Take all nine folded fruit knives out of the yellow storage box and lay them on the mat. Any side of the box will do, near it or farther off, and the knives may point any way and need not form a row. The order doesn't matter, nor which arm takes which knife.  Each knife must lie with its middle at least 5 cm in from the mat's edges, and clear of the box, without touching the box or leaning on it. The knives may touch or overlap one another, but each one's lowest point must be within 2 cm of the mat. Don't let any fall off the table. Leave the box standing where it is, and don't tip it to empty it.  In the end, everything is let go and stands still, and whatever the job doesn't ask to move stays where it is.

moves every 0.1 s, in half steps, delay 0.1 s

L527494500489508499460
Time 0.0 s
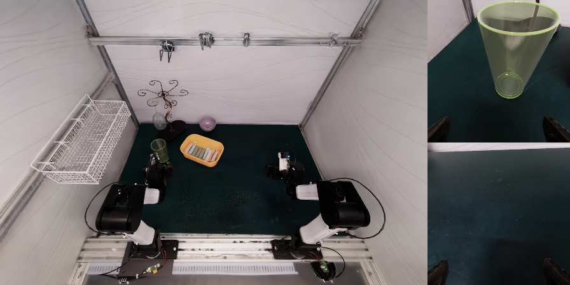C551 R584712378485549586599509512095 L426707379474542587596502528095

L553488502479514500460
L575478504471520501464
L581470506468522499484
L577484497462520499492
L574500487456520501500
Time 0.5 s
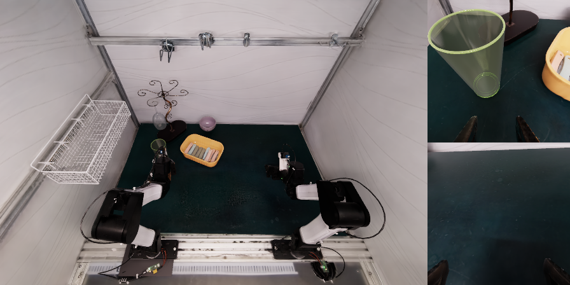C551 R584712378485549586599509512095 L437702382484551584599504516040

L575504485453520502500
L576500487454520502500
L576502495454520502500
L574514496453520502500
L571522501451520505500
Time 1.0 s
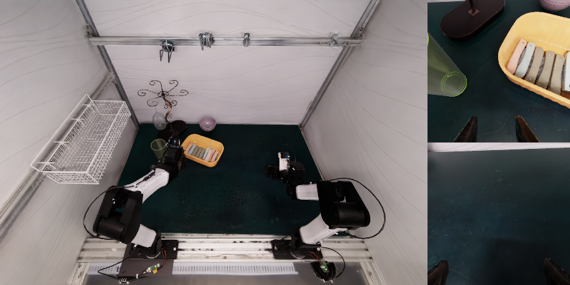C551 R584712378485549586599509512095 L454698384496568573600506500040

L571520505451522505500
L569516512453522504500
L567514513455522504500
L567516513453524504500
L568518510453526504500
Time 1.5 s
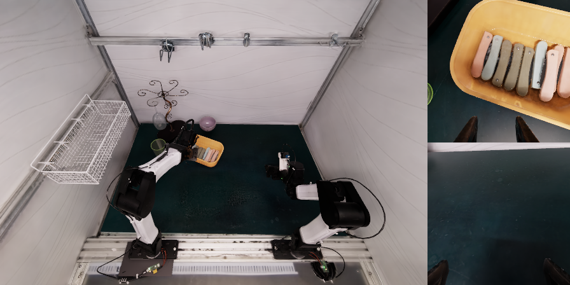C551 R584712378485549586599509512095 L470699391504584555599505486040

L568518510453528504500
L566518504451528505500
L564520503456524506500
L563526499458522507500
L538528482466516506500
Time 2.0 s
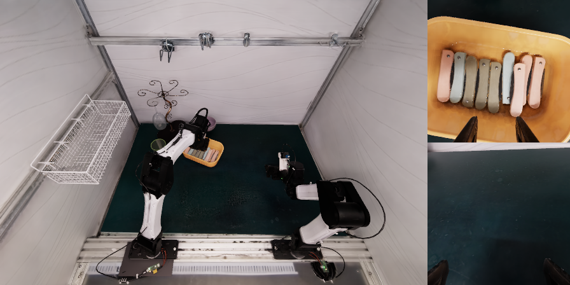C551 R584712378485549586599509512095 L485699401511593536596500471040

L526540475473510506500
L514548472479506507500
L517544488487504506500
L515544493492502502500
L509540495494502502500
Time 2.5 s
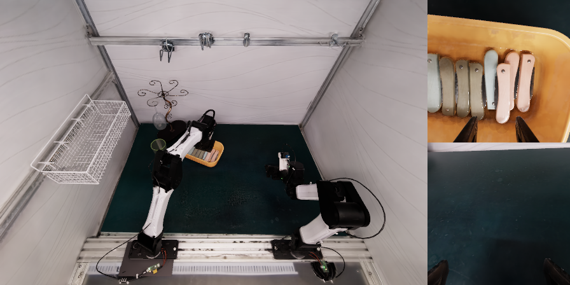C551 R584712378485549586599509512095 L491707401510596524594498466040

L503534497
L501534496
L500536494
L498534492
L498534494
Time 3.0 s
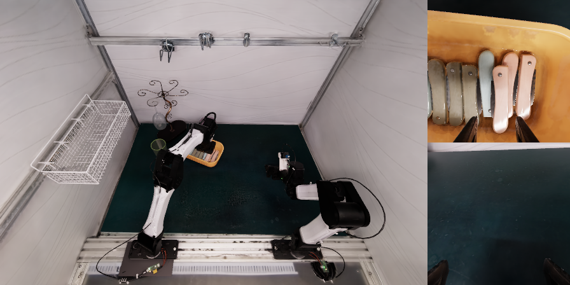C551 R584712378485549586599509512095 L492710401511596525594498466040

L500532494
L500526494
L500522492
L498520492495500504500
L497518490494500502500
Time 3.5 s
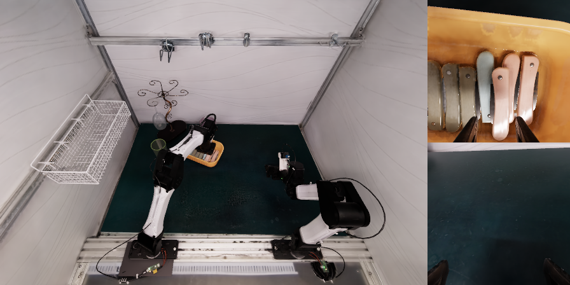C551 R584712378485549586599509512095 L492712401511596525594498466040

L497518490494500502500
L497518490495500504500
L498514492495500504500
L498512494
L500508494
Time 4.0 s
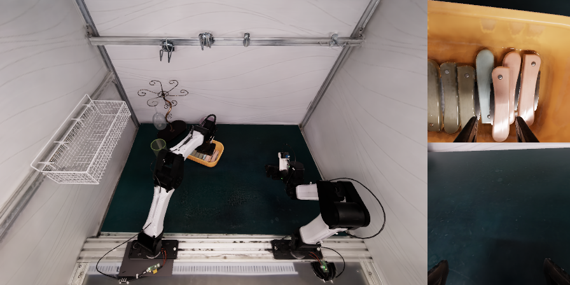C551 R584712378485549586599509512095 L492713401511596524594498466040

L500502494
L501498496
L499496498
L498496501
L499496503
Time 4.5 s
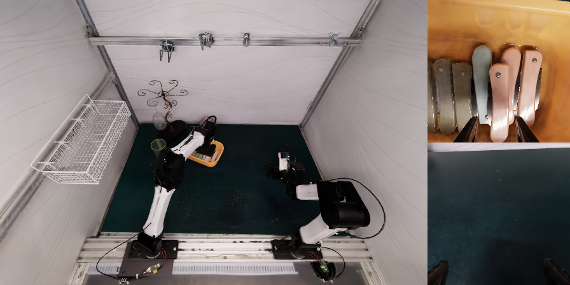C551 R584712378485549586599509512095 L492715400510597523594498465040

L501496502
L501496502
L501496504
L501496504
L499496504
L504504507
L507514510502502499500
L507514510
L505522509
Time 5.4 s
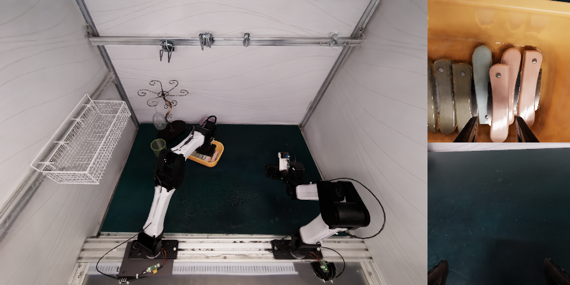C551 R584712378485549586599509512095 L492716400510597522594498466040

L504524507
L504518507
L504522505
L502530499
L499536498
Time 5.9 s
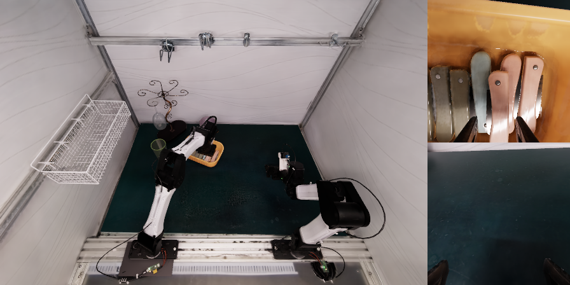C551 R584712378485549586599509512095 L493717401511596524594498466040

L499540496
L499534496
L499528498
L501520497
L499518498
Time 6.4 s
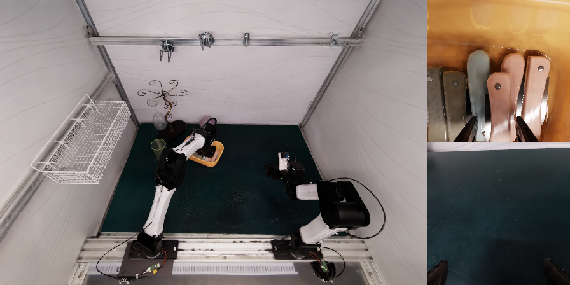C551 R584712378485549586599509512095 L493720401510597524594498466040

L499518496
L499518496
L499516496
L499510498
L499508498
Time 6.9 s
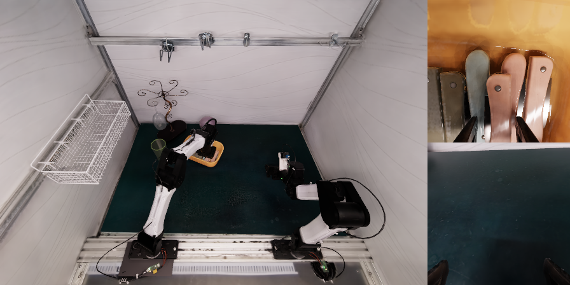C551 R584712378485549586599509512095 L493721401510597524594498466040

L499508498
L499508498
L499508496
L499508496
L499508496
L499506496
L499506496
L499506496
L499506496
L499506496498500501494
L499506498498500501494
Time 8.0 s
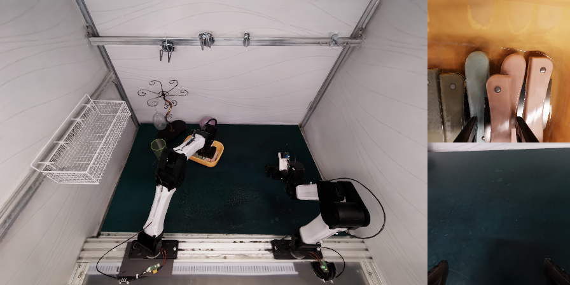C551 R584712378485549586599509512095 L493721401510597524594499465039

L499506496498500501488
L496506495496500501488
L496508495496500501488
L496506493496500501488
L496506493496500501494
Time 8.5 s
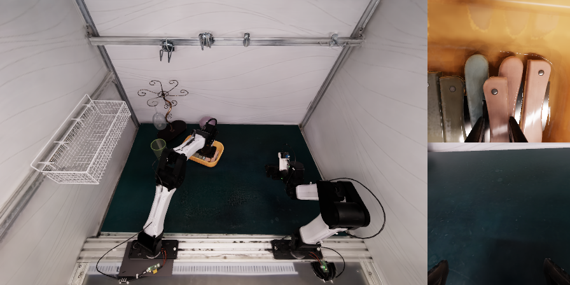C551 R584712378485549586599509512095 L493721402511596525594498465025

L496506493496500501494
L496478501496500501494
L497450511496500501504
L498422521
L500396525
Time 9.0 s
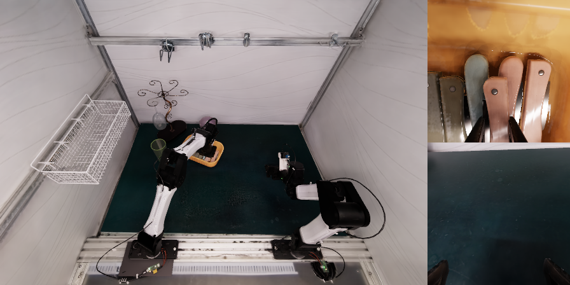C551 R584712378485549586599509512095 L493720402509597522593499464025

L499374523511500495500
L497362518518500490500
L500376487513500494500
L510374465509500495500
L522372449513500494500
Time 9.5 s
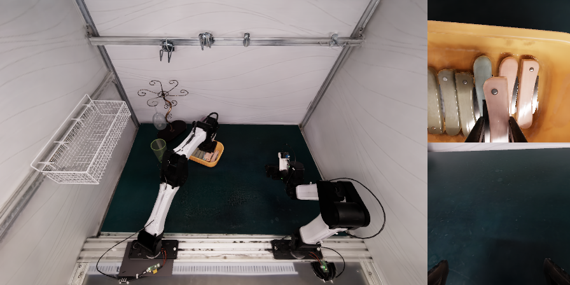C551 R584712378485549586599509512095 L492713401507599516593499464025

L526374437514498491500
L533382425518498490500
L532396427522496489500
L531410432523496486500
L533416444527494485500
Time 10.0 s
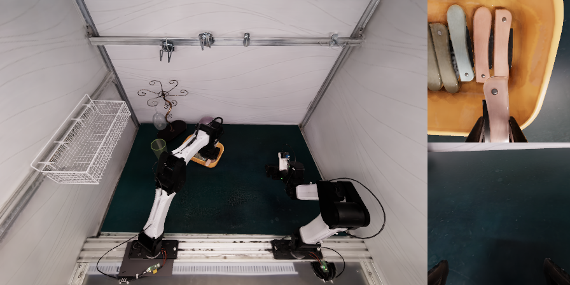C551 R584712378485549586599509512095 L496707384505599510592500461025

L535416451529492485500
L536416453529492485500
L536424447526494483500
L535432445524494484500
L533446450524492484500
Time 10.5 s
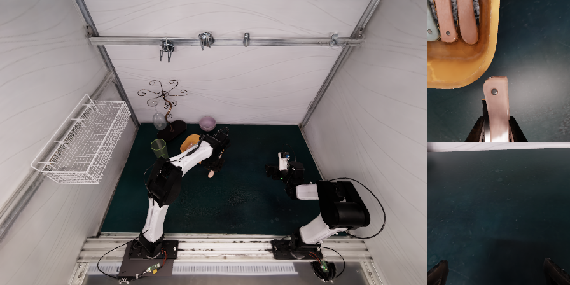C551 R584712378485549586599509512095 L500706366504599511592501460025

L534454454526492483500
L534472460526492483500
L534482468526492481500
L536488476525492480500
L540492481525492480500
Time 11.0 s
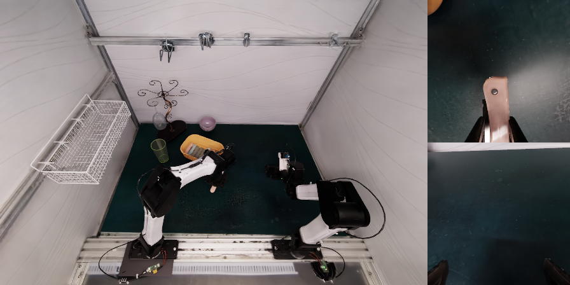C551 R584712378485549586599509512095 L502713350502599511591503459025

L539470503526492477500
L542468508526492477500
L542466512526492477500
L537470505524492478500
L535462510521494479500
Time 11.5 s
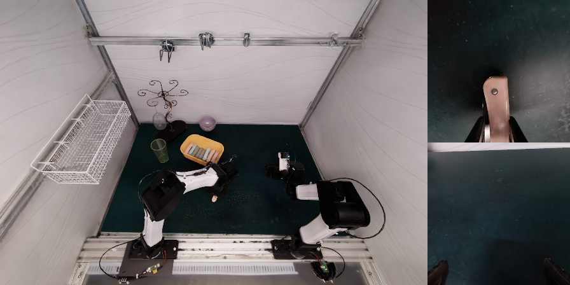C551 R584712378485549586599509512095 L504722342502599514591504460025

L535460518521494479500
L534466516517496480500
L534472515517496480500
L535478512515498481500
L533482513513498481500
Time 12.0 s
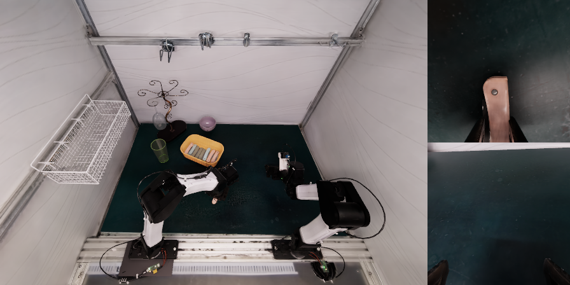C551 R584712378485549586599509512095 L504723341502598518592505462025

L535484512511498482500
L535488510509498482500
L536492508509498482500
L532492507507498483500
L530492507506498486500
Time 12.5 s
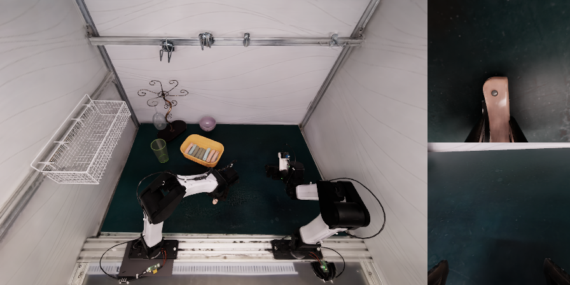C551 R584712378485549586599509512095 L505724342504598521592504462025

L527492506506498486500
L527492506506498486500
L527492506504498486500
L525492505504498486500
L525492505505500488500
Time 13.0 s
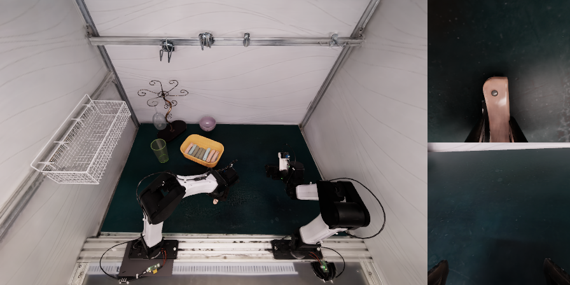C551 R584712378485549586599509512095 L505724342505598522592504462025

L525492505505500488500
L525492505505500488500
L525492505505498488500
L523492505505500488500
L523492505505498488500
L522492504503500489500
L523492505503500489500
L523492505505498488500
L522492504505498488500
L523492505505500488514
L522492504503500489511
L522492504503500489507
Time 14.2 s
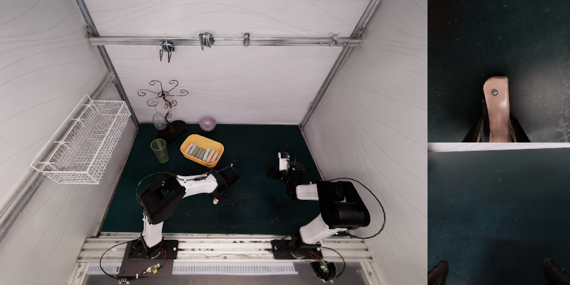C551 R584712378485549586599509512095 L506724342506597522593503462033

L521492502503500489500
L521492502503500489500
L520492502503500491500
L518466509501500491500
L514440519501500491500
L509422537503498491500
L510404558507498487500
L503396577508496487500
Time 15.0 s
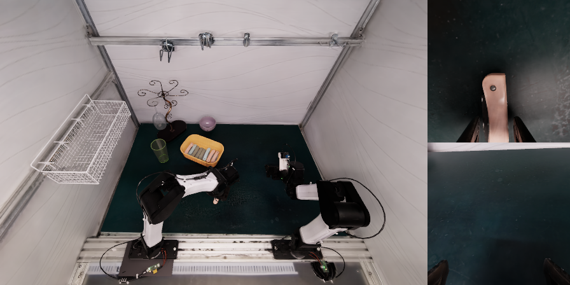C551 R584712378485549586599509512095 L506721342505598519592502462036

L498396580509496489500
L496402581510498491500
L493412578506500494500
L487426579506500494500
L485430584506500494500
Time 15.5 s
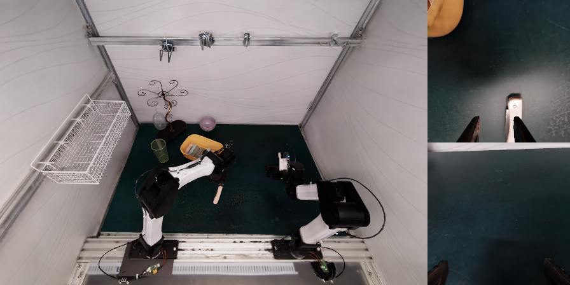C551 R584712378485549586599509512095 L504710357507598520594501465036

L483438587508500493500
L487442592508500491500
L487450592510500491500
L486452595510500493500
L486454595510500493500
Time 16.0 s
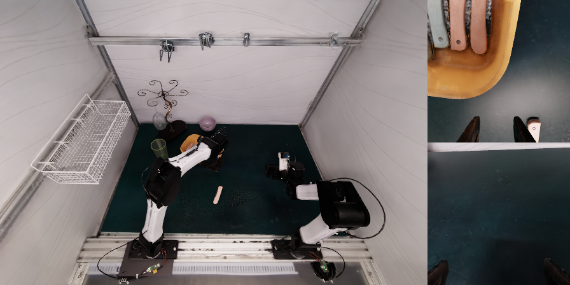C551 R584712378485549586599509512095 L499707373506598518595500468036

L486452597512500492500
L486456595512500492500
L483458593512500492500
L481472594512500492500
L482480589511500495500
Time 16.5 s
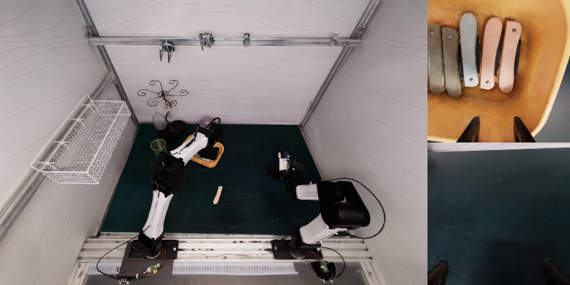C551 R584712378485549586599509512095 L494708390506598519595500470036

L491472564511500495500
L496474556513502494500
L498476547512502492500
L498476555514502491500
L497472551516500491500
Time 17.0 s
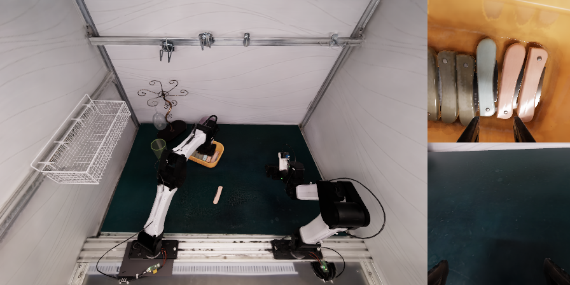C551 R584712378485549586599509512095 L491715399506598516595500469036

L499472542517500493500
L505468536517500493500
L509472535518500492500
L508478533517500493500
L506480532515500493500
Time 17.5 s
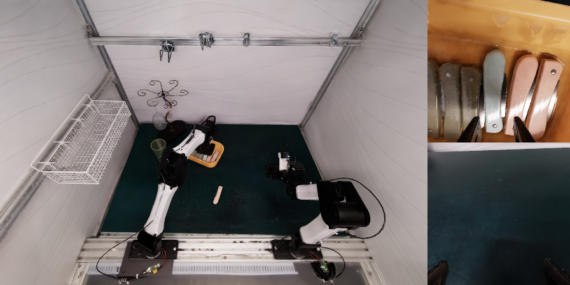C551 R584712378485549586599509512095 L490718401506598517595500469036

L506478532515500493500
L506478532514498491500
L504476532514498491500
L503472530515498493500
L503468530515498493500
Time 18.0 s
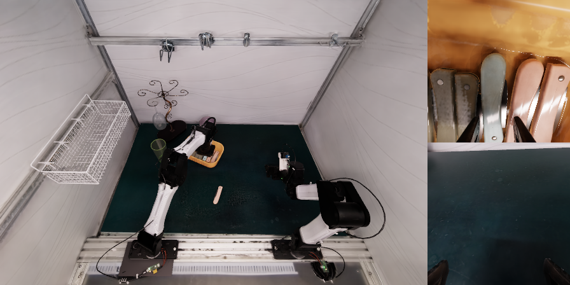C551 R584712378485549586599509512095 L490721402506598517595499469036

L505468528515498493500
L504468526515498493500
L502468527513498494500
L502468527513498494500
L503468524513500494500
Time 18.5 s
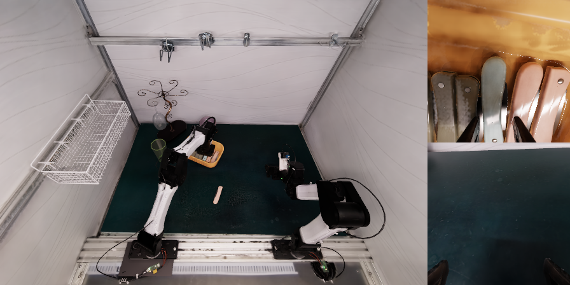C551 R584712378485549586599509512095 L490721403507598518595499469036

L503470518511500495500
L504472511510500497500
L504474505506500498500
L503476501
L503476501
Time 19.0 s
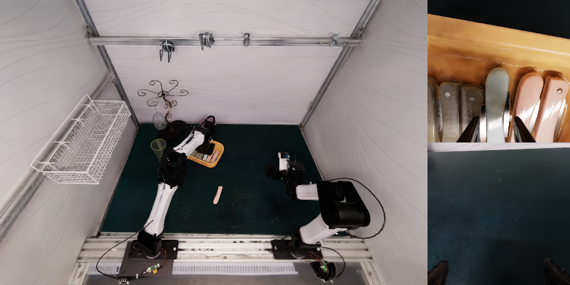C551 R584712378485549586599509512095 L490720405509597521595498470036

L503476501
L503478501
L503482501
L503488501
L500496500
L502500499
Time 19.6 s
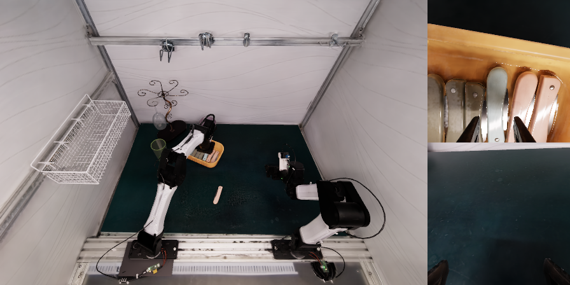C551 R584712378485549586599509512095 L491717406509597523595498470036

hold
hold
hold
hold
L497510499500502500494
L497516497500502500494
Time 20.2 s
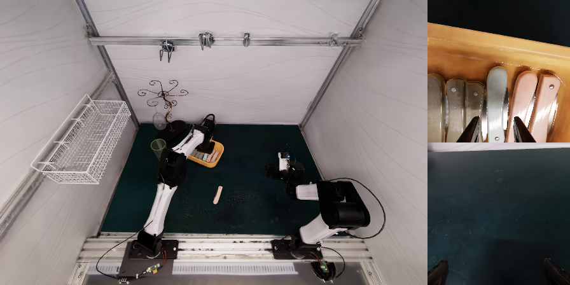C551 R584712378485549586599509512095 L491717406509597522595498470035

L496522493500504500491
L498524492500504500494
L499518496
L500512500
L501508502
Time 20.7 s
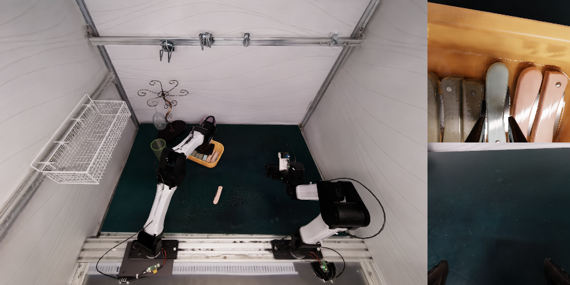C551 R584712378485549586599509512095 L490720405509597522595499468025

L500508500
L499508498
L499508498
L499508498
L499506498
